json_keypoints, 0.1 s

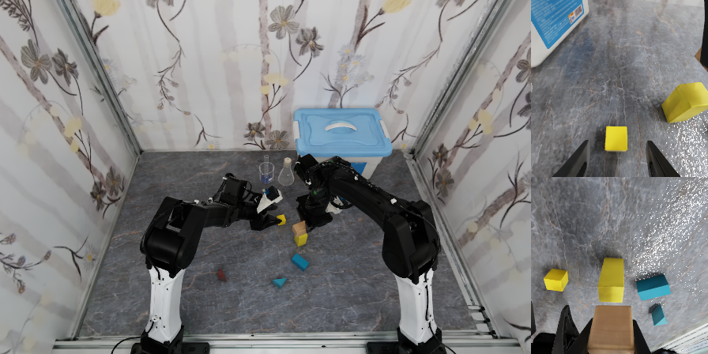R 337 -68 110, -8 16 -98, -91 -41 0, 29. L 408 24 58, 19 -84 -51, -97 -23 1, 52. Camera -124 61 905, 63 0 -77, 0 -100 0
{"right": {"points": [346.0, -87.0, 227.8, 358.9, -57.8, 109.6, 314.7, -77.8, 109.8]}, "left": {"points": [385.4, 124.8, 119.5, 373.2, 15.9, 58.7, 443.2, 32.4, 57.8]}}

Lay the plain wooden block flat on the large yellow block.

{"right": {"points": [351.6, -89.1, 219.8, 362.5, -61.8, 101.6, 323.4, -77.5, 101.9]}, "left": {"points": [385.4, 124.8, 119.5, 373.6, 16.0, 58.7, 442.8, 32.3, 57.8]}}
